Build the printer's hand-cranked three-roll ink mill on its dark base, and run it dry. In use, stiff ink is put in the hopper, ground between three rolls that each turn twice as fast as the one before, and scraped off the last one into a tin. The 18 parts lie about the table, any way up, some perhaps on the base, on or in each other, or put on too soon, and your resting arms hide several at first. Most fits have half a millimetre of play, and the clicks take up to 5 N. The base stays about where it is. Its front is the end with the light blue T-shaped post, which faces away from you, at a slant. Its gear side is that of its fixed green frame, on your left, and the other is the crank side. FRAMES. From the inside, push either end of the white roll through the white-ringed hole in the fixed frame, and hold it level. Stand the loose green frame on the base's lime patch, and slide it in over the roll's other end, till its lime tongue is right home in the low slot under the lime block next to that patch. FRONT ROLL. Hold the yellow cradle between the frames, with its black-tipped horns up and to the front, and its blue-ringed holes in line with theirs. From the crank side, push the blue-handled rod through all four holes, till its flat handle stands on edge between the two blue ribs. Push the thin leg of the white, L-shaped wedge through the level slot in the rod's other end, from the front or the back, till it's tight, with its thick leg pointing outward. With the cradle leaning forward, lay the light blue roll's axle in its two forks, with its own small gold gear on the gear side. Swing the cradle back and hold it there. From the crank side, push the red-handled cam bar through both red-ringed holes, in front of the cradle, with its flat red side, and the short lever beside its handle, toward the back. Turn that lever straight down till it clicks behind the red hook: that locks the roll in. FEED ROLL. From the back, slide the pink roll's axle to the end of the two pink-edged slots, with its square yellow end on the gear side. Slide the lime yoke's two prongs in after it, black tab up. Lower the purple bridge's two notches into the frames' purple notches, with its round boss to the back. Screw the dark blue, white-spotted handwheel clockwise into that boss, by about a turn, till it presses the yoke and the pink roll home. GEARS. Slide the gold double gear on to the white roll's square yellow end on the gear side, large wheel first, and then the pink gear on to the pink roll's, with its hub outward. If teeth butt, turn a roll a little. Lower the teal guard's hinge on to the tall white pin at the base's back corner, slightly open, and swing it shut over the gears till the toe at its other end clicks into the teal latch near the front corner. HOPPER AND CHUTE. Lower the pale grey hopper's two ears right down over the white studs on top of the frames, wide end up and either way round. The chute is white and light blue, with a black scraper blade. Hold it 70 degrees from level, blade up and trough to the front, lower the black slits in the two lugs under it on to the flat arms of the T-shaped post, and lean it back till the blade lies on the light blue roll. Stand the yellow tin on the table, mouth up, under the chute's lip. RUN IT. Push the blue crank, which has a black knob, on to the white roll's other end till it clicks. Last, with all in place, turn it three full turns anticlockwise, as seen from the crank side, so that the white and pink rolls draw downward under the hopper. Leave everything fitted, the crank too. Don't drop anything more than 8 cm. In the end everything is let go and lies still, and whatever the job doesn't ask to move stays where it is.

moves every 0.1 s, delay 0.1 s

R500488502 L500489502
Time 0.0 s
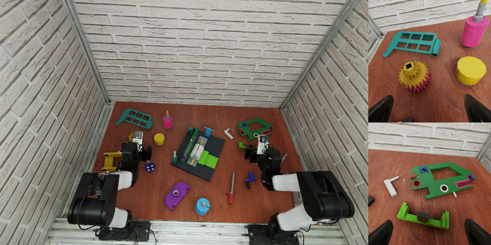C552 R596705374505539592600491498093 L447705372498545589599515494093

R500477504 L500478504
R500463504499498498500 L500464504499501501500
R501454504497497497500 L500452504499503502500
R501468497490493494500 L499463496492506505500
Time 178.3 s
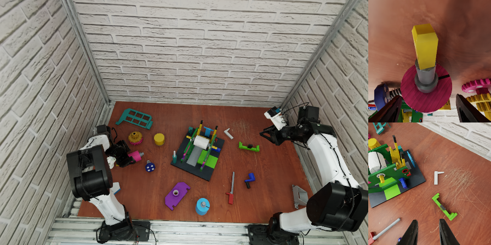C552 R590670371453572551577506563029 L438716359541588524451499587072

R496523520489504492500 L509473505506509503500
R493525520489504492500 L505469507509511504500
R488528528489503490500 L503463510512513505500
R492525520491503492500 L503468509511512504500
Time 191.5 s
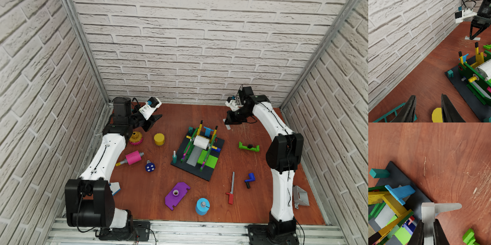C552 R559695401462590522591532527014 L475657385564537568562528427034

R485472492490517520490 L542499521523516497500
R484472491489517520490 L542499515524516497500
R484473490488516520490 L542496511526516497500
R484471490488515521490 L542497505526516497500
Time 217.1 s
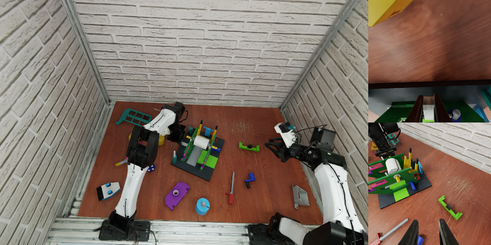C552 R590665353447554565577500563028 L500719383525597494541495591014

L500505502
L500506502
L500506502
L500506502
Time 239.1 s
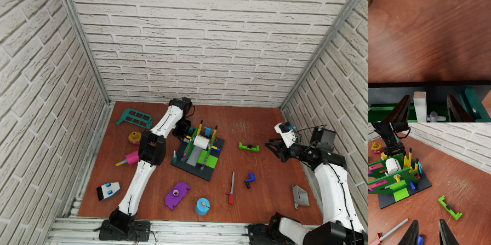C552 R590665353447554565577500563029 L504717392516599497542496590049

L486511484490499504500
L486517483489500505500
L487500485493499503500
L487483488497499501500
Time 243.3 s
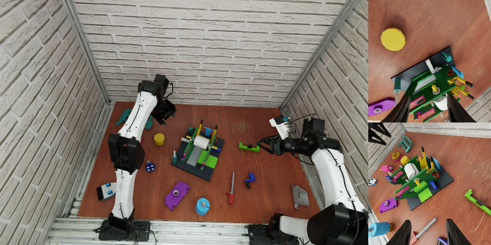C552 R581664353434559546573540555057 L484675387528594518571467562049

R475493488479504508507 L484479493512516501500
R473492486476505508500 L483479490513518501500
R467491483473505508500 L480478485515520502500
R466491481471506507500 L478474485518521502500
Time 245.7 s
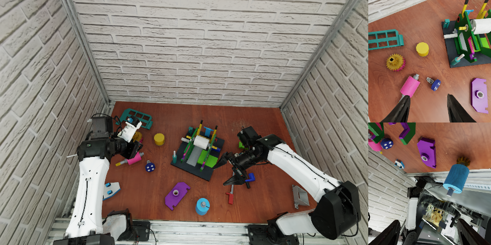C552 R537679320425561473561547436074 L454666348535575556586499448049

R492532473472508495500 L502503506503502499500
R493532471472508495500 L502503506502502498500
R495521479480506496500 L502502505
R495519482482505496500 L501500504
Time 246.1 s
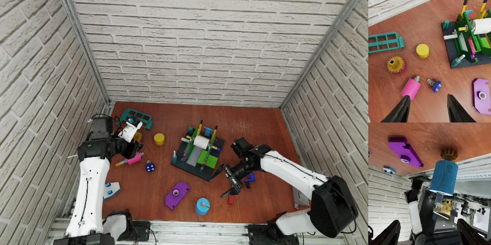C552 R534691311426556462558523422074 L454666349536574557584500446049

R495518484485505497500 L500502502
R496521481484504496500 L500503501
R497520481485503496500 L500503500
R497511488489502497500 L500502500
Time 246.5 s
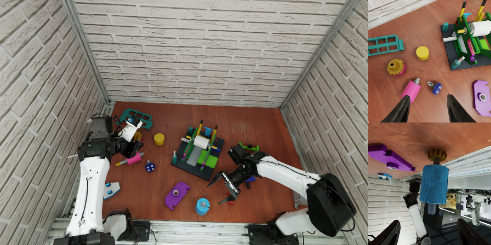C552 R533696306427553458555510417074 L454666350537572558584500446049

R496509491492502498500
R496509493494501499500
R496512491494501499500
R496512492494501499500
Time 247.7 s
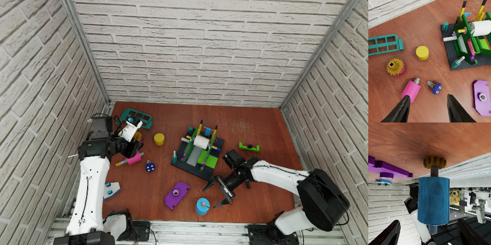C552 R529702305426551457553505415074 L454666350537573558584500446049

R503504493496499499500
R502503493496499499500
R502502495497499499500
R502500496
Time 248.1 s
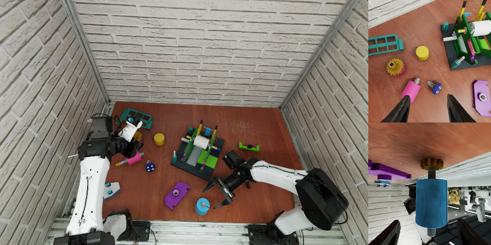C552 R529703304426551455553502415074 L454666350537573558584500446049

R501500497
R501500498
hold
hold
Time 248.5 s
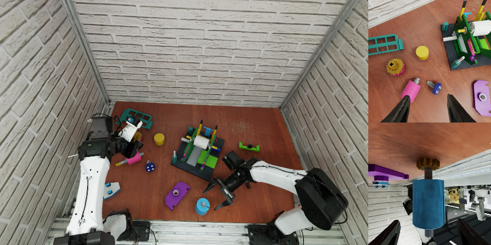C552 R530703303427551454553500415074 L454666350537573558584500446049

hold
hold
R492504497
R485509492
R481512490
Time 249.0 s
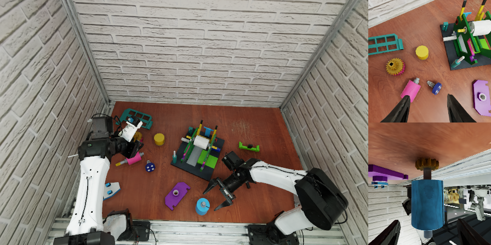C552 R529704301427550453554500416074 L454666350537573557584500446049

R480511495
R481509502502504501500
R484508504502504500500
R489507505502504499500
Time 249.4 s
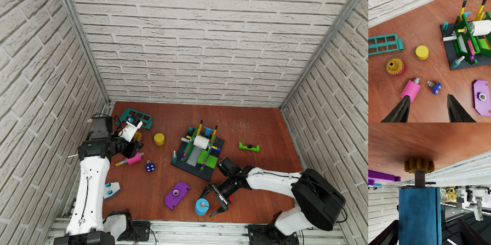C552 R524707297428549451556499417074 L454666350537573557584500446049

R493505507502503499500
R495504508503503499500
R497504508503502499500
R497503507503502499500
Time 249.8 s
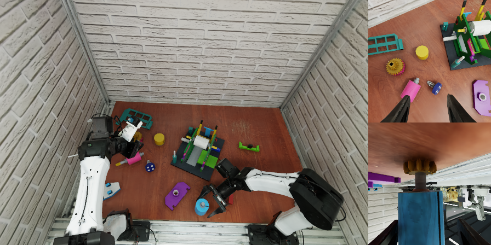C552 R523708296427549451555498416074 L454666350537573557584500446049

R498503507503502499500
R498503506503502499500
R498502505
R499501503
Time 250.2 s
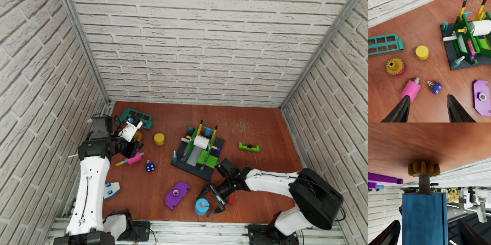C552 R523708297427550453554499416074 L454666350537573557584500446049

hold
R500500500500500500467
R500499500500500500467
R500499500500500500481
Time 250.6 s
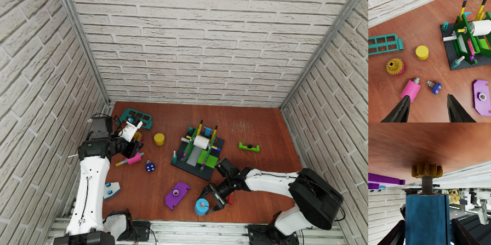C552 R522709298427551454553500415056 L454666350537573557584500446049

R500499500500500500490
R500499500500500500490
R500499500500500500490
R500495499
R500491499
R500481500
R499471500
R498472501
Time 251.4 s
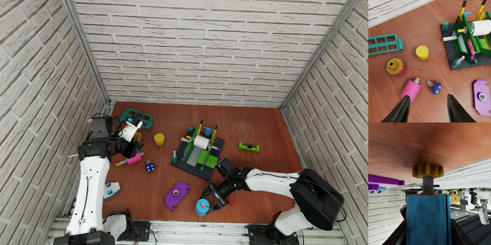C552 R523708298428552454553498415052 L454666350537573557584500446049

R497478501501499503490
R499488499
R499492498
R498491500500499503490
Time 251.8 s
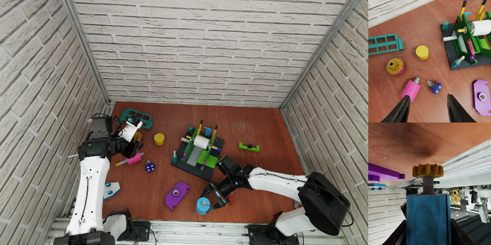C552 R523704298428553454553498415052 L454666350537573557584500446049

R497491500501499503490
R497491501501499504490
R497491501501499504490
R497493500500499503490
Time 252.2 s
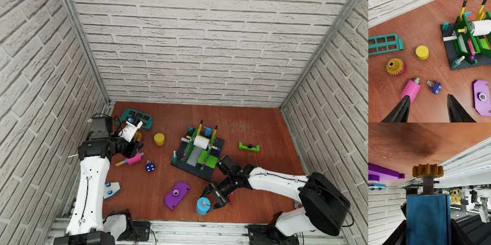C552 R523703298428553454553498415052 L454666350537573557584500446049

R498495499
R499497499
R500498498
hold
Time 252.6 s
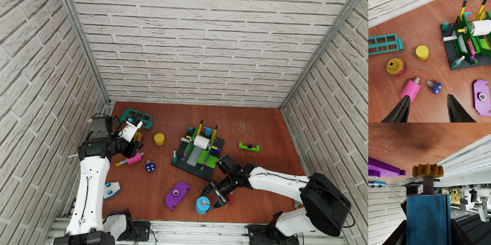C552 R522702298427551454553499415052 L454666350537573557584500446049

hold
hold
hold
R501487503
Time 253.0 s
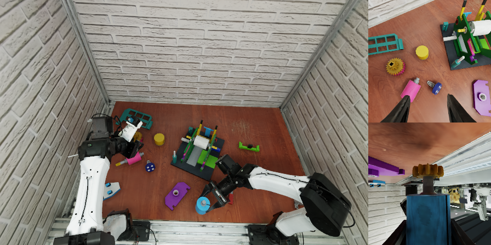C552 R522701298427551454553499415052 L454666350537573557584500446049

R501473506
R500453511502501501490
R499440513502501501490
R500436513502502500490
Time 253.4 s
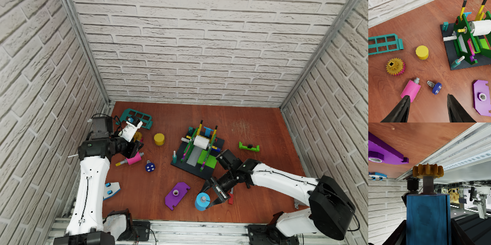C552 R521691301426550455554503416052 L454666350537573557584500446049

R499438511502502499490
R501441509502503498490
R502442508502504497490
R503444510507503499490
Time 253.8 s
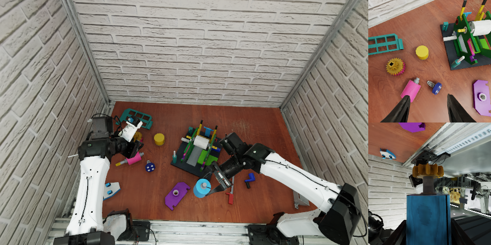C552 R518667305423549459552512416053 L454666350537573557584500446049

R503446512512503500490
R502458514516502501490
R501469516519500502490
R500479519521499502490
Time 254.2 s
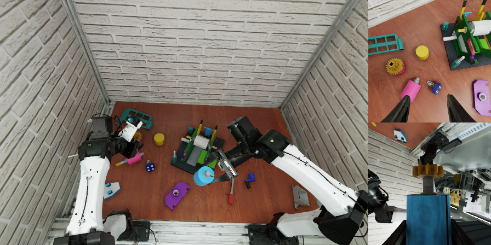C552 R518646308419548465551527418052 L454666350537573557584500446049

R498483522523499502490
R496486525525499503490
R494488526526498503490
R494489527526498503490
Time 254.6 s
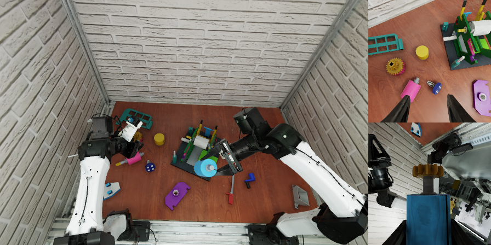C552 R518636311417548473551547428052 L454666350537573557584500446049

R493488528527498504490
R493489528527498504490
R493489528527499504490
R492488529528499504490
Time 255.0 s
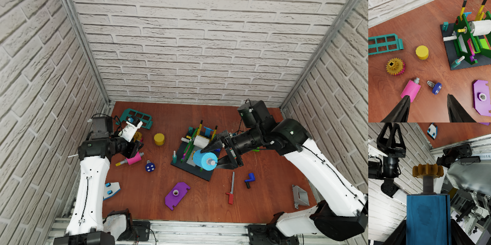C552 R517629314414548480550566444052 L454666350537573557584500446049

R492487530529499504490
R491486532530499504490
R491485533531499504490
R491485534532499504490
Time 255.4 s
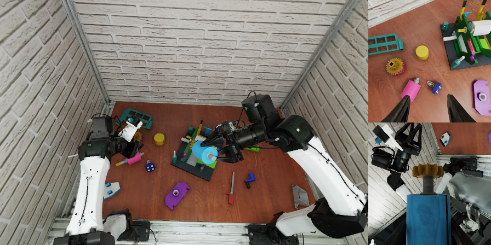C552 R516624318413547487548579463052 L454666350537573557584500446049

R491484534532500504490
R491484534533500504490
R491483535533500504490
R491482535533500504490
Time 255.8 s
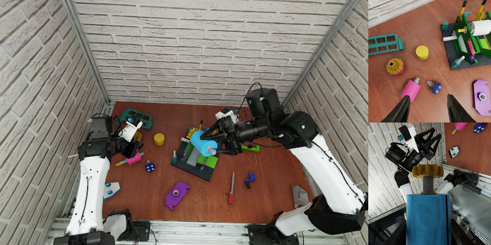C552 R515618322411545494545588487052 L454666350537573557584500446049

R491481536534501504490
R491481535534501504490
R491480535534501504490
R492478536534502504490
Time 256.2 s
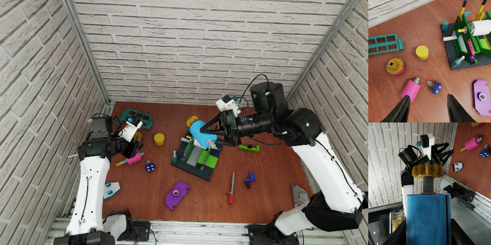C552 R515612326409542502541590513052 L454666350537573557584500446049

R492478536534502503490
R492478536535503503490
R493477536535503503490
R493478536535504502490
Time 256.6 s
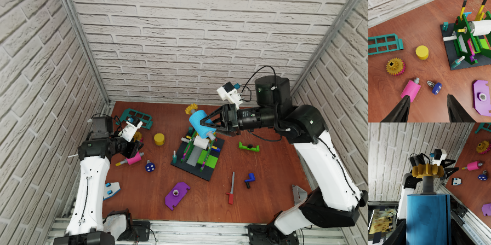C552 R514606330408537509538584538052 L454666350537573557584500446049

R493476537535504502490
R494476537535504502490
R495477537535505501490
R496478537534506501490
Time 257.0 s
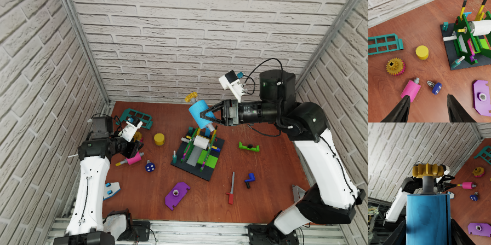C552 R513601335407532517535571561052 L454666350537573557584500446049

R496478537534506500490
R496483533527506501490
R496487529519506501490
R496492525512506501490
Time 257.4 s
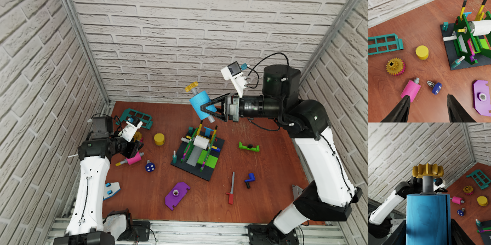C552 R513596339407528523535554576053 L454666350537573557584500446049

R496494523509506502490
R496495522507507502490
R496496522506507502490
R496497519505506502490
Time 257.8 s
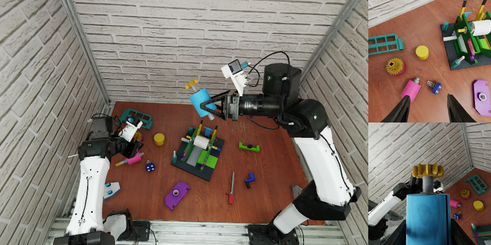C552 R513595340407526526536550579053 L454666350537573557584500446049

R496499515503504501490
R497500509
R498499504
R500497500
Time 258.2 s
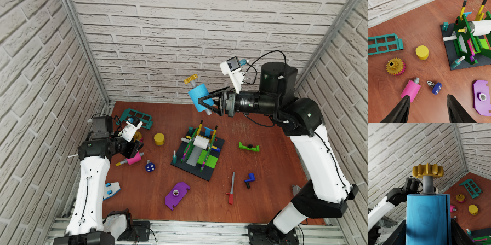C552 R512595345408525530539548579053 L454666350537573557584500446049

R501496497
R501496496
R502496497
R501497496
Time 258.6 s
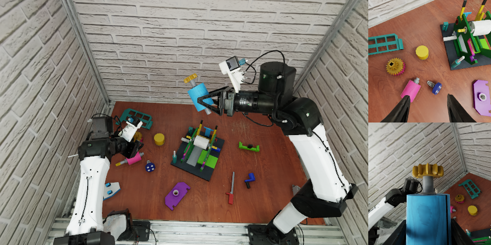C552 R512595346408525531539548579053 L454666350537573557584500446049

R502497496
R501497497
R501497497
R501498497
R500501498
R500503498
R500503499
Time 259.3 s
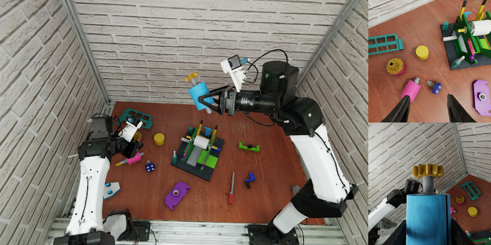C552 R512594345408523531539547579053 L454666350537573557584500446049

R500503499
R500503499
R500503499
R500502499
R500502499
hold
R501497505508500499490
R501491510516501498490
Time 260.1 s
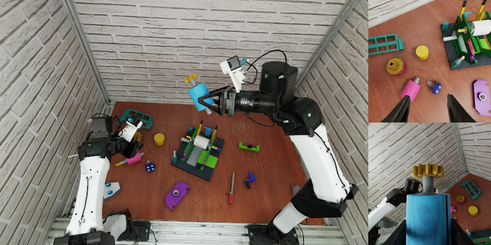C552 R512595345408524531539547579053 L454666350537573557584500446049

R502487516523502497490
R502483521527503496490
R501482527530504495490
R500484531531505494490
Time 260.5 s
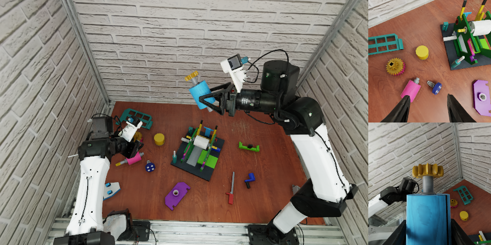C552 R513593347409522534540532586052 L454666350537573557584500446049

R500494536530505491490
R500500539529506489490
R500507544528507487490
R500512547526507485490
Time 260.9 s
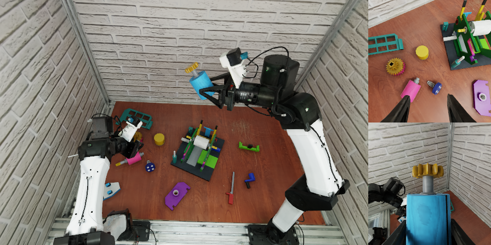C552 R513591355411520541543506590052 L454666350537573557584500446049

R501519547522506484490
R502525546517506484490
R503532542513506484490
R504536538508505485490
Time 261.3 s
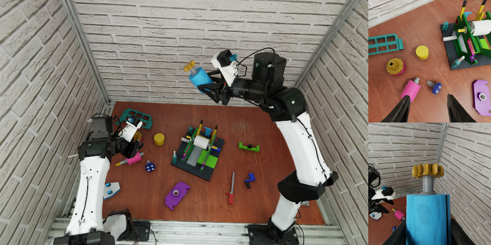C552 R514597367416524549546482587053 L454666350537573557584500446049

R503541536504504485490
R503545537501504485490
R501538530499503488490
R503541526497503489490
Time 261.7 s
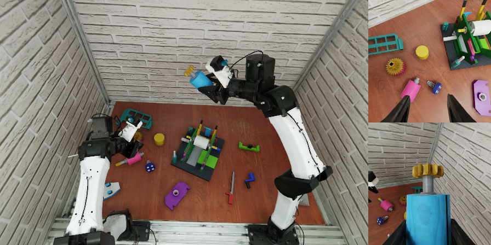C552 R515607375421533552545473585053 L454666350537573557584500446049

R505540523496503490490
R507542523495503489490
R505533519496503491490
R505539519494503491490
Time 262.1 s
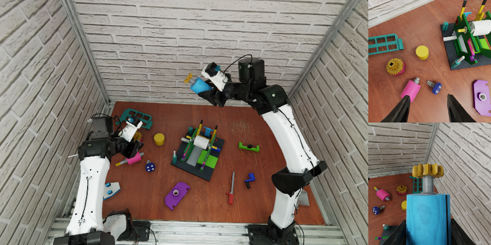C552 R517618380425542551543473586053 L454666350537573557584500446049

R506543519493503490490
R509549520491503489490
R507543518492503491490
R508549517490503490490
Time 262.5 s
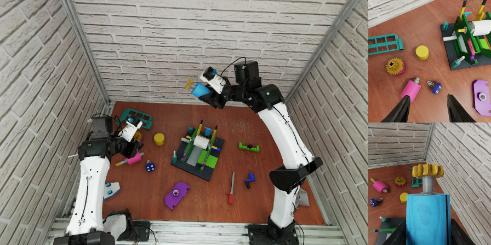C552 R519627384429550550543475587053 L454666350537573557584500446049

R509551514490502490490
R511555515489502489490
R509547513491502491490
R510548512490502490490
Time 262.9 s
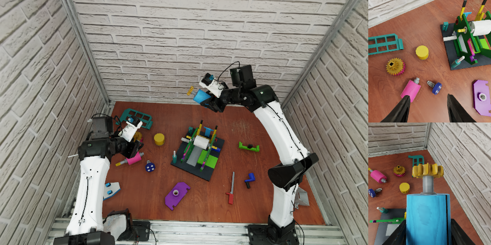C552 R521638387434560546542479588053 L454666350537573557584500446049

R511550510489501490490
R514555510488501489490
R512548509489501490490
R513551506488501490490
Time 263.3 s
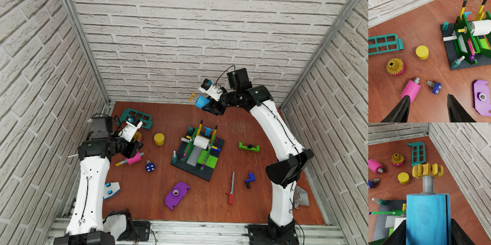C552 R524649390439568541542484589053 L454666350537573557584500446049

R513551504488501490490
R516554503487501490490
R514547503489501491490
R514548502488501491490
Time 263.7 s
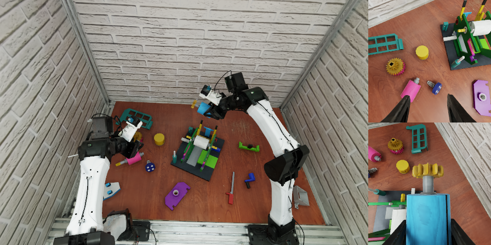C552 R528660391444575535542489590053 L454666350537573557584500446049

R513546500489500491490
R513544499489500492490
R513542498489500492490
R511536499490500493490
